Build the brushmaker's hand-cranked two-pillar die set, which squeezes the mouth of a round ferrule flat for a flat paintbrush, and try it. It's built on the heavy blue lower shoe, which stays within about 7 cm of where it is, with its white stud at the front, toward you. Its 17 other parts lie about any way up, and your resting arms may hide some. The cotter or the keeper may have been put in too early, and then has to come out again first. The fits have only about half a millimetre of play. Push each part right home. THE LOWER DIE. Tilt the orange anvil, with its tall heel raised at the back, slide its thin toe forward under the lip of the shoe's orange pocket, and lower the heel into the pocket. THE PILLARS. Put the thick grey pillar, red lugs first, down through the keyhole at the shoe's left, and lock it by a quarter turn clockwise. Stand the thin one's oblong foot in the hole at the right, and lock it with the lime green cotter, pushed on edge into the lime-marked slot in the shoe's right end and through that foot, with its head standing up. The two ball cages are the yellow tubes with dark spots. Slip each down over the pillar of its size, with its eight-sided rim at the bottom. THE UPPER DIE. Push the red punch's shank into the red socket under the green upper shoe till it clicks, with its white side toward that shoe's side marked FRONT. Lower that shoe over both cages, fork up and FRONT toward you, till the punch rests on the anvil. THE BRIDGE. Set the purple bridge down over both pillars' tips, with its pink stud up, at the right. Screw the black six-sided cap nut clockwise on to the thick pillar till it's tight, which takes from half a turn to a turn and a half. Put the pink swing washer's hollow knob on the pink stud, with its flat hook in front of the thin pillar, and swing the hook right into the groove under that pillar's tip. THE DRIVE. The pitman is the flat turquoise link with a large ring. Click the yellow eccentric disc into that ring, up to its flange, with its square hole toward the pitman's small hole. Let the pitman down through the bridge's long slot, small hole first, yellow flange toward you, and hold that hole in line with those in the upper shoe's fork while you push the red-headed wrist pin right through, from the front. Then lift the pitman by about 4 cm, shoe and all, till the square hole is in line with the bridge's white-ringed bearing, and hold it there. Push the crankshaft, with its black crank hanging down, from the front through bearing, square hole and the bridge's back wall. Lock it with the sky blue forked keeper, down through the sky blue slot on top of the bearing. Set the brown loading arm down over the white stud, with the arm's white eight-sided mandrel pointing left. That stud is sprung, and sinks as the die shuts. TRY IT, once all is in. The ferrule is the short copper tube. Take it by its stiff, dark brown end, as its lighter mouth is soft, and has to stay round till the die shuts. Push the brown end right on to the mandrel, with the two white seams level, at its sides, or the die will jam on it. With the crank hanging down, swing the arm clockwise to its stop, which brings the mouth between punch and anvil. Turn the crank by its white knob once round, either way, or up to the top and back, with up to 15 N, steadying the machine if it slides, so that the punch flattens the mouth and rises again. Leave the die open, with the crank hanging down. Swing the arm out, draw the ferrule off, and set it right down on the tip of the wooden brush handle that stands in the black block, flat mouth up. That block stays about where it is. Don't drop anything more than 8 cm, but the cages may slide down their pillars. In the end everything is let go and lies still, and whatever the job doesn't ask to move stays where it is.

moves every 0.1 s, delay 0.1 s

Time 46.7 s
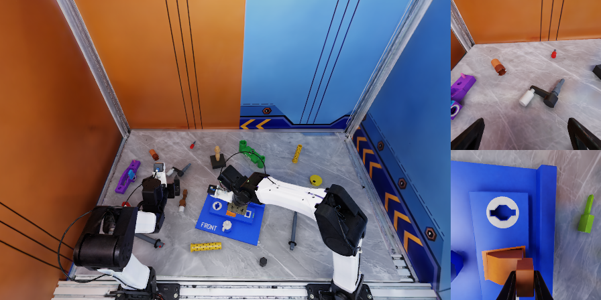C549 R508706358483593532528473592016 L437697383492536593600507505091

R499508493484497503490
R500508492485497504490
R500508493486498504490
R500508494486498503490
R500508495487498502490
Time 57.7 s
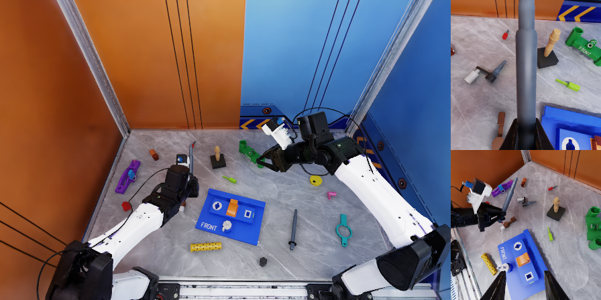C549 R527645364430561536561526575038 L467684372512561579599490493017

R500504502 L582439517545539505490
R500504502 L578440506545536503490
R500504502 L574442497544534502490
R500503501 L564447490540529500490
R500503501 L556451486537526499490
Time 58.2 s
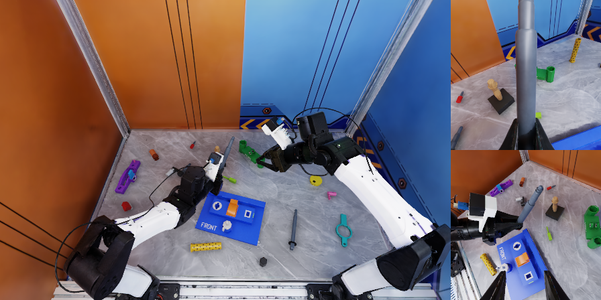C549 R527645365431562537562525574038 L497674377548529583584513447017

R499503501 L545456484533521498490
R499502501 L537461483529518497490
L528468484523514496490
L522474486518512496490
L514477489514509496490
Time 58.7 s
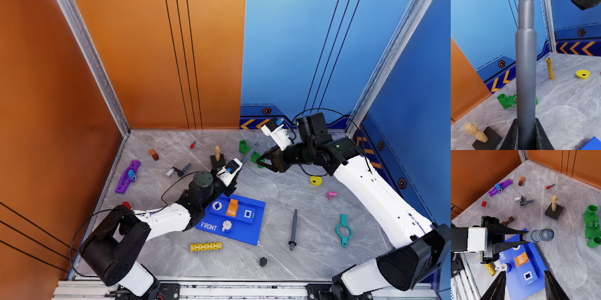C549 R527646365431562538563525574038 L512668373565511576570530435017

L509479492511506496490
L506480493510505495490
L506481493509505495490
L506482493508505495490
L505483493508504496490
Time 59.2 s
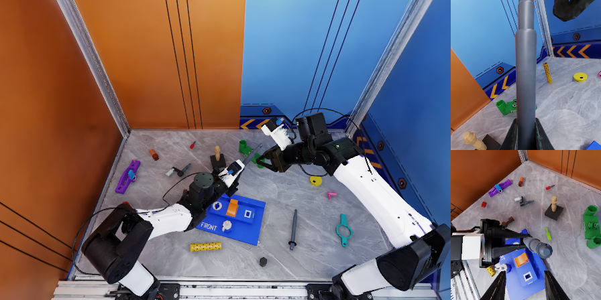C549 R527646365431562538563525574038 L513667372567508574568532435017

L505484494507504496490
L503486496506503496490
L502488498505501497490
L500492499503500498490
L499497500
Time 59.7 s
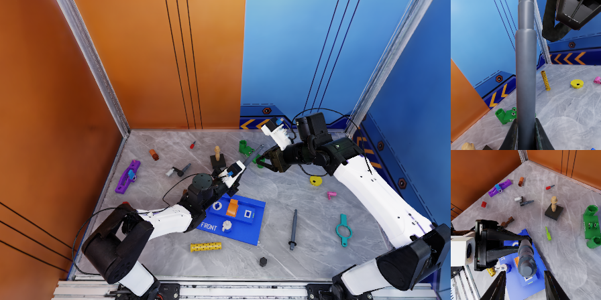C549 R527646365431562538563525574038 L515663370570501572567534434017

L499500501
hold
hold
R494501504501499501507
R489502508501499502507
R483507511
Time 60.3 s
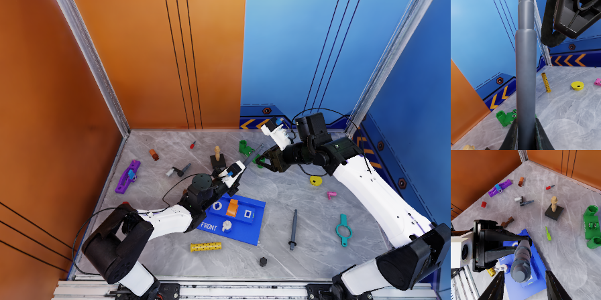C549 R526647365431562538563525574042 L515663370570500571567534434017

R480510512
R481510511
R485509510
R489508509501502500500
R491507508
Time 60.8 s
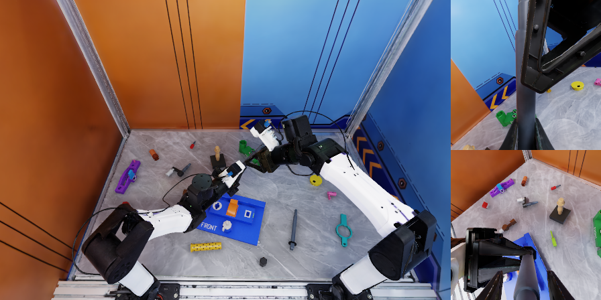C549 R520652368430562535560526575044 L515663370570500571567534434017

R494504506
R497501505
R499499504
R499499503
R499499503
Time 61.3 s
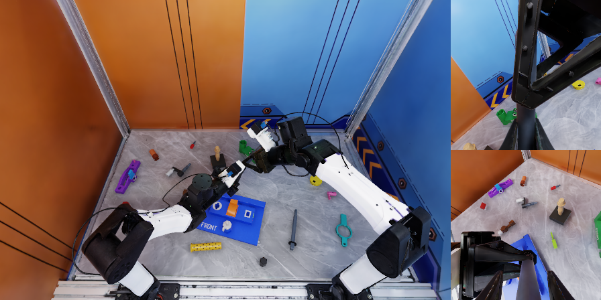C549 R517654369430562536561526574044 L514663371569501572568534435017

R500499503
R500499503
R500499502
hold
hold
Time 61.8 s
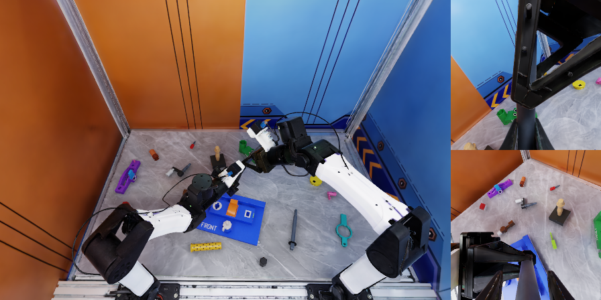C549 R517654370430562536562526574044 L514663371569501572568534435017

hold
hold
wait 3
R500499501500499500460
R500499501500499500460
R500499500500499500477
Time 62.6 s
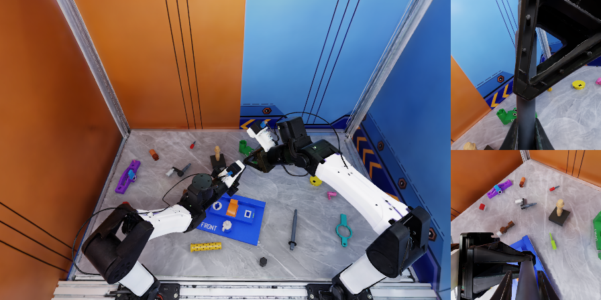C549 R517654370431562537562525574021 L514663371569501572568534435017

R498499497499498501483 L501499499
R498499497499498501483 L501499499
R498499497499498501483 L501499499
R498499497 L501499499
R498498497
R498498497
R498499498
R499498497 L501499499
R499499497 L501499499
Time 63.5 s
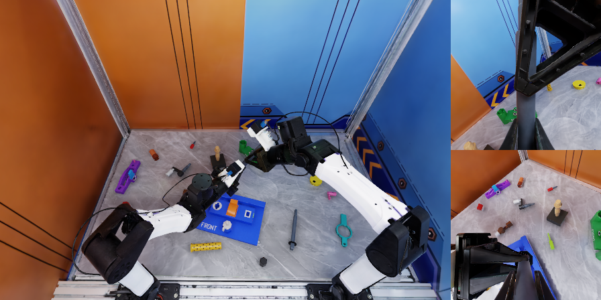C549 R518654371431562538563525574018 L514663371569501573568534435017

R499498497 L502499499
R499498497 L501499499
R499499497 L501499499
R499499497 L501499499
R499499497 L501499499
R499499497
R499499497
R499499498
R499499498
R499499498
R499499498
R499500498
R499500498
R499500498
R499500498
R499500498
R499500498
R499500498
hold
R499500498 L500500500500500500524
L500500501500500500524
L499500501499499500520
R506500510504505497490 L493501507497495498500
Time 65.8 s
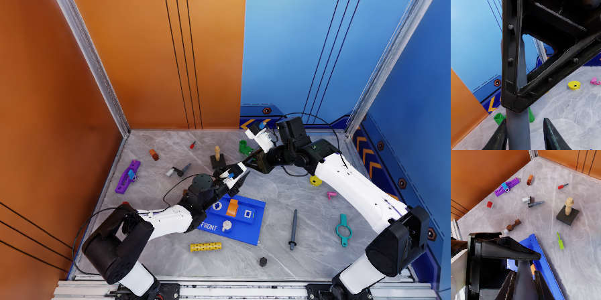C549 R515653367427561530556530577018 L516662369573500569564537432039

R510501516505508496490 L486502505496494498500
R510501516506508496490 L482503499496494498500
R510500516505507496490 L477503490496495498500
R508500513505506497490 L470505483496495499500
R506500509504504498490 L471504485496495499500
